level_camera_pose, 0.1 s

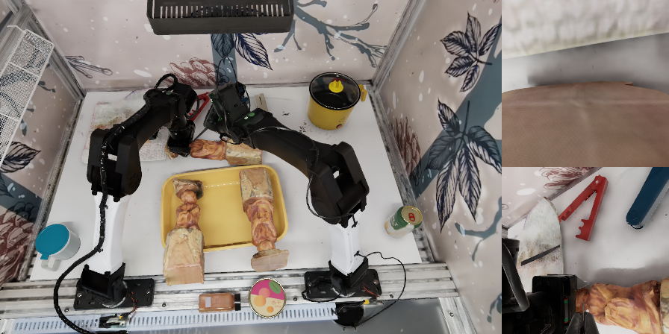R -102 709 571, -43 66 61, 80 59 -7, 1. L -213 852 571, 0 100 8, 9 -8 99, 52. Camera 883, 1 86 50, 100 -1 0
R474677393457566561580559493001 L447713393500600508509492599052

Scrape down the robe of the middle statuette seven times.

R479681392456566561580559494000 L447713393501600508509492599012
